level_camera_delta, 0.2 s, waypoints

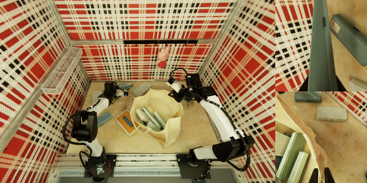R 219 593 463, -48 72 50, 66 -8 75, 9. L -181 708 623, 11 50 86, -21 86 -47, 26. Camera 886, 0 77 63, 100 1 0

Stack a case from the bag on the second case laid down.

R500501500500500501491 L484520529509497512474
